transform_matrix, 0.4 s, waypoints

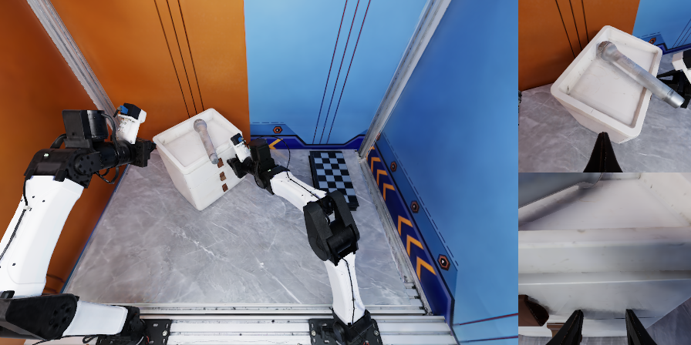R 530 38 183, 65 66 -38, 71 -70 -2, 41. L 411 247 363, 79 -27 -55, -32 -95 0, 0. Camera -58 -63 795, 65 0 -76, 0 -100 -1
right matrix: 0.280 0.710 0.647 0.530 0.259 -0.704 0.661 0.038 0.925 -0.018 -0.380 0.183; gripper: 0.041
left matrix: 0.518 -0.319 0.793 0.411 -0.176 -0.948 -0.266 0.247 0.837 -0.002 -0.547 0.363; gripper: 0.000

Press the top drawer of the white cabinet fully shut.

right matrix: 0.264 0.716 0.647 0.530 0.253 -0.698 0.669 0.043 0.931 -0.013 -0.366 0.191
left matrix: 0.518 -0.319 0.794 0.410 -0.176 -0.948 -0.266 0.247 0.837 -0.002 -0.547 0.363
